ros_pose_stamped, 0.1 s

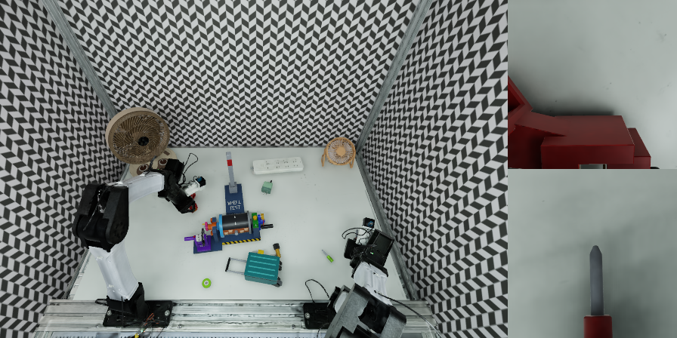R 221 -423 37, 63 -22 -74, -30 -95 2, 13. L 379 217 34, 15 -19 -97, -74 -67 2, 41. Camera -114 -60 871, 64 1 -77, 1 -100 -1
right_pose: {position: {x: 0.2207, y: -0.4227, z: 0.0374}, orientation: {x: 0.923, y: -0.140, z: 0.353, w: 0.063}}
right_gripper: {position: 0.0129}
left_pose: {position: {x: 0.3786, y: 0.2169, z: 0.0343}, orientation: {x: 0.907, y: -0.403, z: 0.106, w: 0.057}}
left_gripper: {position: 0.0412}

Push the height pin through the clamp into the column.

right_pose: {position: {x: 0.2530, y: -0.4148, z: 0.0619}, orientation: {x: 0.923, y: -0.044, z: 0.377, w: 0.072}}
right_gripper: {position: 0.0000}
left_pose: {position: {x: 0.4103, y: 0.1977, z: 0.0689}, orientation: {x: 0.917, y: -0.338, z: 0.191, w: 0.091}}
left_gripper: {position: 0.0286}
